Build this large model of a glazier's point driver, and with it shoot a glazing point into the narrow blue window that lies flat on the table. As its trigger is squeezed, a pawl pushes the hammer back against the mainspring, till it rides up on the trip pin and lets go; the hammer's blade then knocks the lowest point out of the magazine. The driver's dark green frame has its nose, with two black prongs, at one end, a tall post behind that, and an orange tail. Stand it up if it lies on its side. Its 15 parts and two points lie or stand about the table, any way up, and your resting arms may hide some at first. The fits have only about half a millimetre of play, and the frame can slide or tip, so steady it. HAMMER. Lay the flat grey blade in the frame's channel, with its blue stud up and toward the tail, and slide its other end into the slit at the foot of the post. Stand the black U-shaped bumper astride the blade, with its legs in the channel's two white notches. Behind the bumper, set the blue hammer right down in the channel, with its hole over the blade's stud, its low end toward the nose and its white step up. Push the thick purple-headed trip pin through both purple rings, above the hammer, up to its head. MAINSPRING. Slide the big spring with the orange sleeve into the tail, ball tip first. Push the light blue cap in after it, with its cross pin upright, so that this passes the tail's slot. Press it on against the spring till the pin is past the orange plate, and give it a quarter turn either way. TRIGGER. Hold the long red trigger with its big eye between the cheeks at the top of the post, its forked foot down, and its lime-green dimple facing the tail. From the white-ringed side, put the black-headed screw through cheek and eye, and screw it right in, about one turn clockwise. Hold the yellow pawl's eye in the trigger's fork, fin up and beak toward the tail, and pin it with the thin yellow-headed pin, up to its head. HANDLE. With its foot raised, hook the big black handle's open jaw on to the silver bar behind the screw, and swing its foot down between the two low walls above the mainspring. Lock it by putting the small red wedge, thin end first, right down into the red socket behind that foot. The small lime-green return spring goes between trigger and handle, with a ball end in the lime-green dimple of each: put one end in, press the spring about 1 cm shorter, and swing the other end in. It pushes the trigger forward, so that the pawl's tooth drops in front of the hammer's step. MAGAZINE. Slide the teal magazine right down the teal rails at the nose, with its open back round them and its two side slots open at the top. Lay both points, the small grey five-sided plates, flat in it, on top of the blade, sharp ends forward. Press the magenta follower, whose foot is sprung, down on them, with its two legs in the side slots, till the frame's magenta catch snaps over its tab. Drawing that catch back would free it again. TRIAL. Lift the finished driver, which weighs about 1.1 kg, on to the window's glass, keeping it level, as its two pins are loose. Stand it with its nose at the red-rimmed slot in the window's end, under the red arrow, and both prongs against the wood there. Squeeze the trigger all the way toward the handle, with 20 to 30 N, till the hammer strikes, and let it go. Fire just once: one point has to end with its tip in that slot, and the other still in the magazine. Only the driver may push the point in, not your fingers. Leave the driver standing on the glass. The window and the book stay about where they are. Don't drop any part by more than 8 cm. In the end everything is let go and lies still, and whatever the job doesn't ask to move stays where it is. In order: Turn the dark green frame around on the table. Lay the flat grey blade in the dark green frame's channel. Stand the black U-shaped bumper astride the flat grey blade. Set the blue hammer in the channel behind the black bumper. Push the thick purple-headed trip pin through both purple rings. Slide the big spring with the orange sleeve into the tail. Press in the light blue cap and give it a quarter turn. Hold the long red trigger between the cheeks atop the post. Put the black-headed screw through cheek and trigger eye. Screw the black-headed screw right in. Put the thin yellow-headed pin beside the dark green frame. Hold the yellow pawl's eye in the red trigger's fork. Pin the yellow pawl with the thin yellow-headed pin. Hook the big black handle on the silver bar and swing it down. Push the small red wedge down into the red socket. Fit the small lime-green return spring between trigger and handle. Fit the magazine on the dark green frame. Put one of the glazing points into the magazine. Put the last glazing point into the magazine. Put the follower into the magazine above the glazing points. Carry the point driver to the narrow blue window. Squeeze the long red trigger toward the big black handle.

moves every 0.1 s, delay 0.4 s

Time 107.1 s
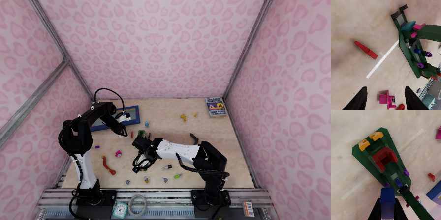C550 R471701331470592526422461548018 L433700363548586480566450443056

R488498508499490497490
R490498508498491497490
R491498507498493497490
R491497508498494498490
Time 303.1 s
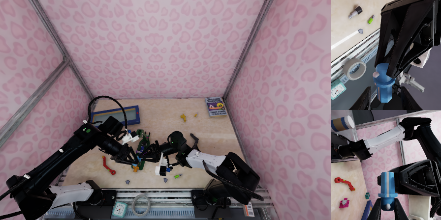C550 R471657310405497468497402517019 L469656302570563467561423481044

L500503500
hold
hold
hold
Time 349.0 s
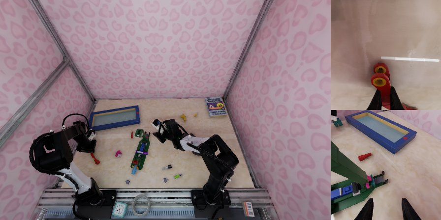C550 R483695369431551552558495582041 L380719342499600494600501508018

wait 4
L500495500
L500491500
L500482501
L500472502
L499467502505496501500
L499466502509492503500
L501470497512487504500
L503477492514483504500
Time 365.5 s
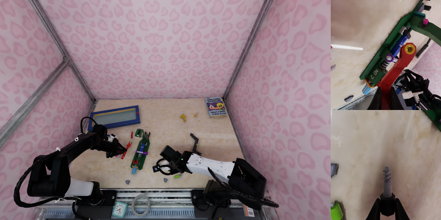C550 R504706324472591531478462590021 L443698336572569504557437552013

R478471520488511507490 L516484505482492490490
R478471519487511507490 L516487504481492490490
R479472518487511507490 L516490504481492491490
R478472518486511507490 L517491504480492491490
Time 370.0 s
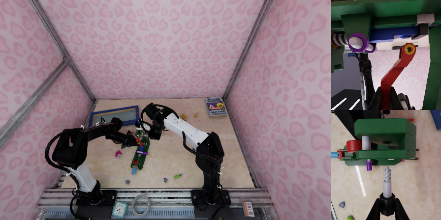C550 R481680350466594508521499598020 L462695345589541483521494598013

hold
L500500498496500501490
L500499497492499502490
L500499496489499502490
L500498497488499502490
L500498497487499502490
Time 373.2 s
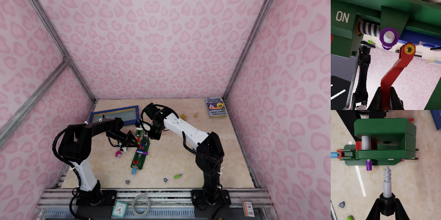C550 R481680350466594509521499598021 L462694345587540473518525595013

L501500509
L501500509
L501499508
L501499507502501499490
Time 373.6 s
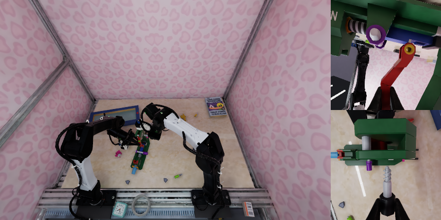C550 R481680350466594509521499598021 L463695347587541473518525595013

L501498506
L501498504
L500498501
L500498501
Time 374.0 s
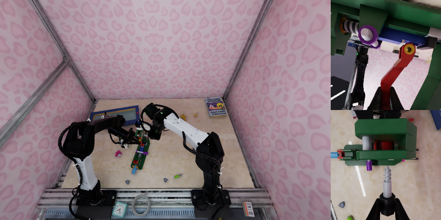C550 R481680350466594509521499598021 L463695349587541472519525595013

L500498501
L500498501
L500498501
L500498501
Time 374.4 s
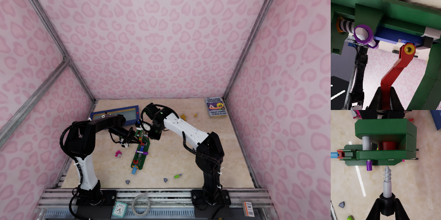C550 R481680350466594509521499598021 L463695350587541472519525595013

L500498501
L500498501
L500498501
L500498501
L500498501
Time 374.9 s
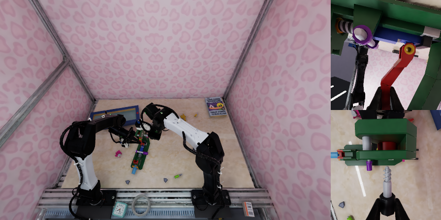C550 R481680350466594509521499598021 L463695350587541472520524595013

L500498501
L500498501500500499490
hold
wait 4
R497500500
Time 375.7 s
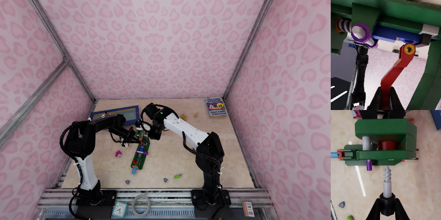C550 R481680350466594509521499598021 L463695350587541472520523595013

R494501500501500500490
R492500501
R494500501
R495499501
R497499500
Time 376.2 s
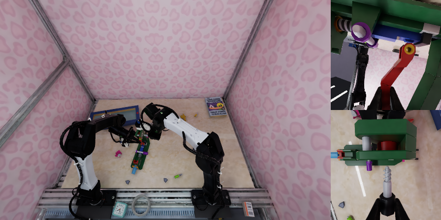C550 R481681351466594509521499598021 L463694350587541472520523595013

R497499500
R497499500
R497499500
R498499500
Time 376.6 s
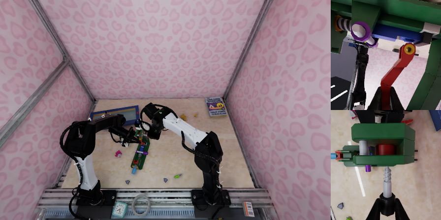C550 R480681351467594509521498598021 L464694350587540472520523595013

R498500500
hold
hold
hold
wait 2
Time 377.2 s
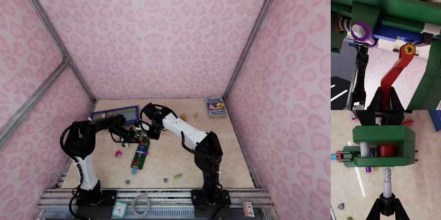C550 R479681351467594509522498598021 L464694350587540472520523595013

R501500501500499501490
R503500502
R503500501
R502500500
R501500498
R502501498
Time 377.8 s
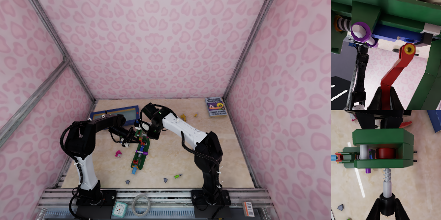C550 R479680351466593510522497598021 L464695350587540472520523595013

R502501498
R502501499
R502501498
R502501498
R502501498
R501499498
R500498499
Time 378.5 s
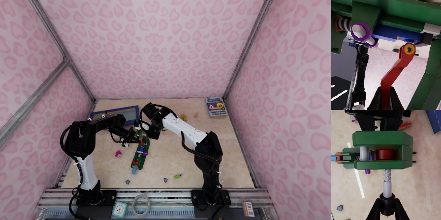C550 R479680352466593510521497598021 L464695350587540472520523595013

R500498499
R500498499
R500498500
R501498500
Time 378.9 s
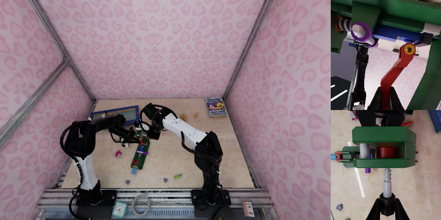C550 R479681351466594509520498598021 L464695350587540472520523595013

R501498500
R500498500
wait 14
R498499499
R495499499
R493499499500500501490
R493499501
R491500501
R490501502500501502490
R492503502
R493504502
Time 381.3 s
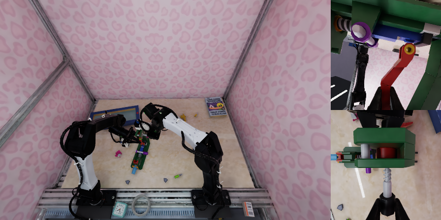C550 R479681351465593509521498598021 L464695350587540472520523595013

R493504502
R493504502
R493504502
R493504502
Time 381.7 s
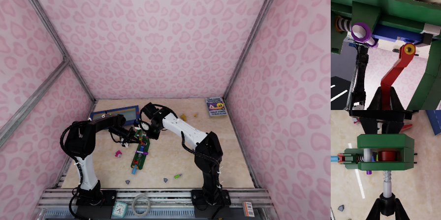C550 R478680351465593510521498598021 L464695350587540472520523595013

R494504502
R494503503
R495503503
R496502502
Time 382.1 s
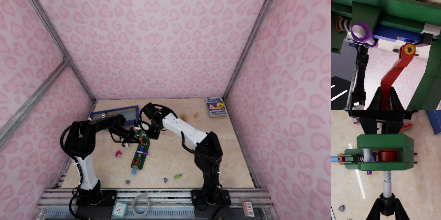C550 R478680351465593510522498598021 L464695350587540472520523595013

R496502502
R496501502
R497500502
R502499499
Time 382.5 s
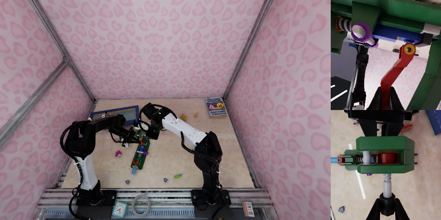C550 R478680351465593510522498598021 L463695350587540472520523595013

R505499499
R505499498
R505499498
R505499498
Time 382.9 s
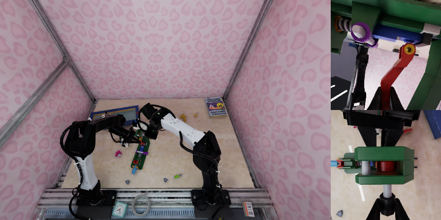C550 R475681352463592510521498598021 L463695350587540472520523595013

R505499498
R504499499
R502499499
R500499499
R497499500
R496500501
R495500502
R493500502501500499490
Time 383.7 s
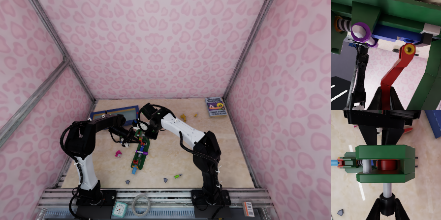C550 R476681352463592510521498598021 L463695350587540472520523595013

R491500502
R489500503501500498490
R488500503
R487500503
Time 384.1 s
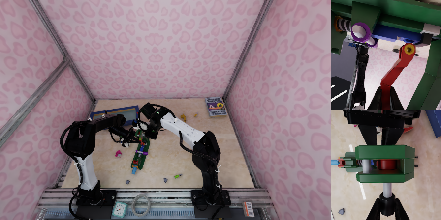C550 R476681352464593509522499598021 L463695350587540472520523595013

R486501504
R487500503
R490500503
R491500503
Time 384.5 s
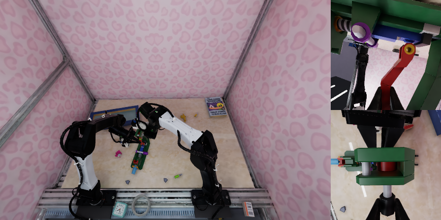C550 R475680352468594508522499598021 L463695350587540472520523595013

R491500503
R491500503
R492500503
R494500502
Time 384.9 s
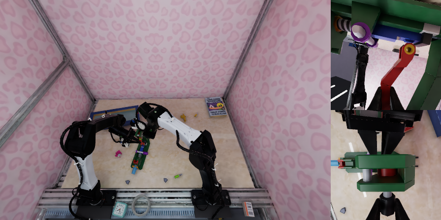C550 R474680352467594508522499598021 L463695350587540472520523595013

R495500502
R497500501
hold
hold
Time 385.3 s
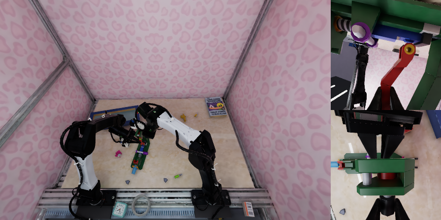C550 R473680352467594509522498598021 L464694350587540472520523595013

hold
R500500500500500499514
R500500500500500499512
R500500500500500499510
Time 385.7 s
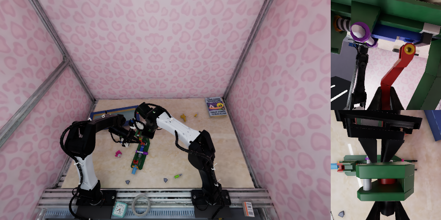C550 R472681352466594510521498598021 L464694350587540472520523595013

R504504499
R507507498497500497500
R507507498497500497500
R506507497497500497500
R505506497498500497500
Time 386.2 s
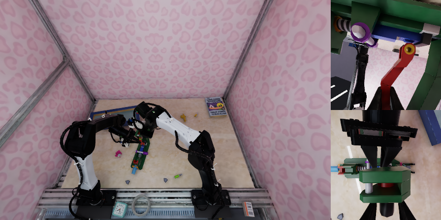C550 R470679353464593511521496598032 L463695350587540472520523595013

R504504498
R503502499
R502501499
hold
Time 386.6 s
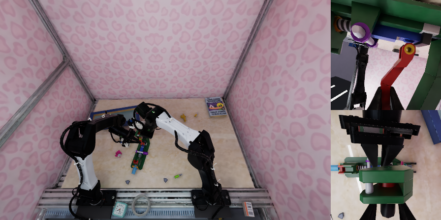C550 R471680352465593510521497598032 L463695350587540472520523595013

hold
hold
R503497502
R506493502
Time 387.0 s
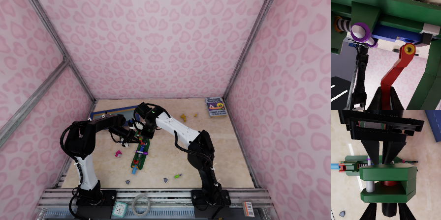C550 R471680352466594509521498598032 L463695350587540472520523595013

R509486501502500501500
R512480502503499502500
R517477502508497504500
R522475501512494506500
R527473500517491509500
R525471505521489511500
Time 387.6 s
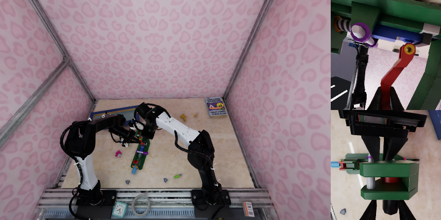C550 R473681352468594508520499598032 L463695350587540472520523595013

R516475509525488513500
R506479510527486514500
R497483510528485514505
R493483512529485514505
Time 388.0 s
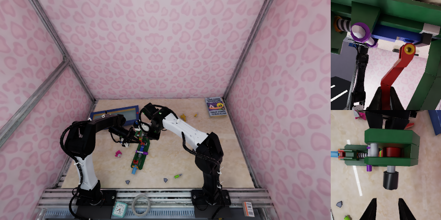C550 R481679350466593512516493599032 L463695350587540472520523595013

R490480514530485515500
R490478514530485516500
R489476513530485517500
R489474512531485517500
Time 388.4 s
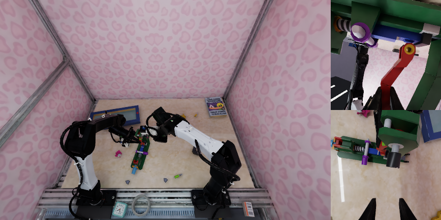C550 R486679349455586524503474596036 L463695350587540472520523595013

R489473511531484517500
R489472510531484518500
R489471510531484518500
R489470509532484518500
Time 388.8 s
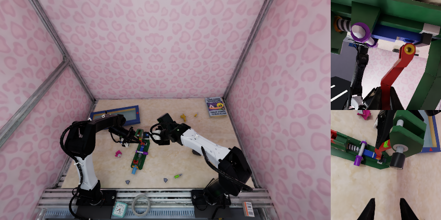C550 R486681350443575534493454589036 L463695350587540472520523595013

R489469508532484518500
R490467507533484518500
R491466506533484518500
R491465505533484518500
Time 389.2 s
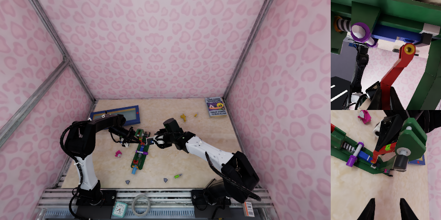C550 R486682350431561539486436576036 L463695350587540472520523595013

R491466504533484518500
R492469503533484517500
R493474501532484516500
R494475500532484516500
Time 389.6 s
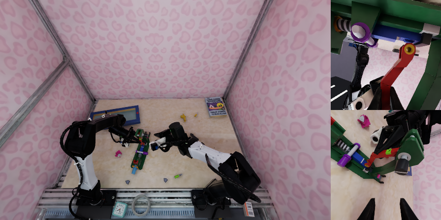C550 R485682351419544539484420558036 L463695350587540472520523595013

R494474499533483516500
R495474498533483516500
R491476496529486514500
R487478494525489513500
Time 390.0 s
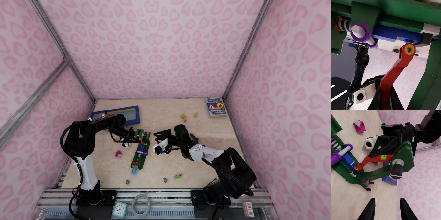C550 R484682352410526535488408537036 L463695350587540472520523595013

R486479494521491511500
R488481495518493509500
R490481496515495508500
R490481498513497507500
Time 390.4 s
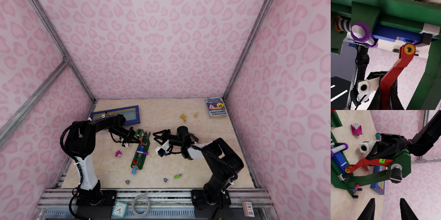C550 R482682352404511526493402517036 L463695350587540472520523595013

R490482501511498506500
R489484502510498506500
R490485503510499506500
R492486502509500505500
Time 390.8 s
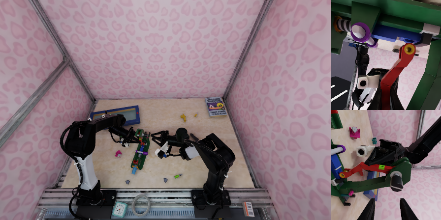C550 R479683351403505522497400509036 L463695350587540472520523595013

R495484502508500505500
R497482503507501505500
R498483504507501505500
R498484504506501504500
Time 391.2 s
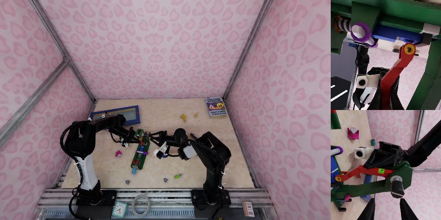C550 R477684351402503520498400506036 L463695350587540472520523595013

R498484504506501504500
R498487503505501503500
R499490502504501503500
R500494501
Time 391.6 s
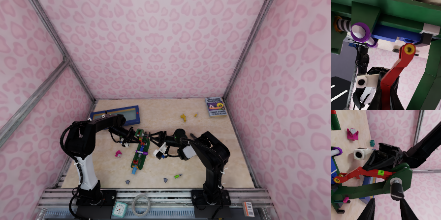C550 R477683351402502520499400504036 L463695350587540472520523595013

R500497501
hold
hold
hold
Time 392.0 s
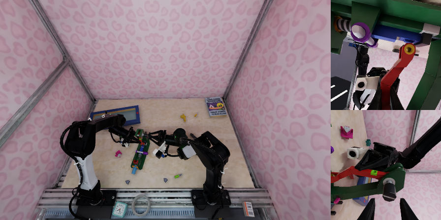C550 R476679351402498519502400499036 L463695350587540472520523595013

hold
hold
hold
hold
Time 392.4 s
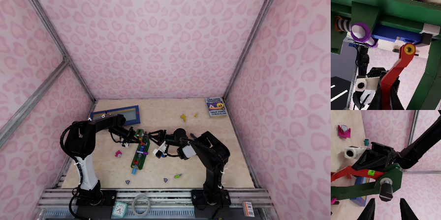C550 R476679352402497520502400498036 L463695350587540472520523595013

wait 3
R496500500503500498500
R492500501508500498500
R493501501508500497500
R493503502509500497500
R494504502509501496500
R493504502509501496500
R492504501510501496500
R492504502511501496500
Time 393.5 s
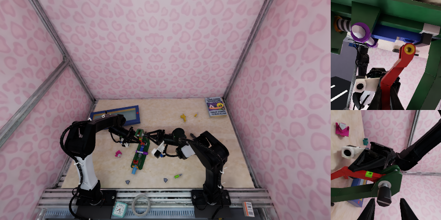C550 R474678352402497519502400492036 L463695350587540472520523595013

R493505502510501496500
R496504502507501497500
R499504502505501497500
R500504501503500498500
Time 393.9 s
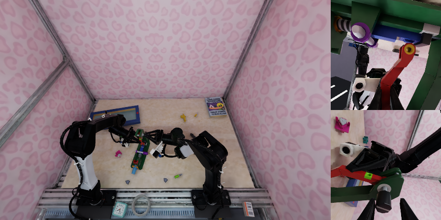C550 R471678352402497519500401483036 L463695350587540472520523595013

R500504501
R500503501
R500502500
hold
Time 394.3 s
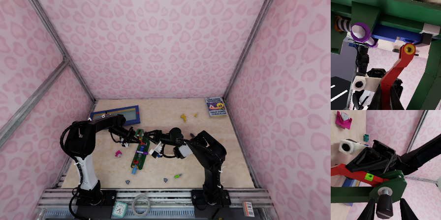C550 R470679352402497520498403478036 L463695350587540472520523595013

hold
hold
hold
hold
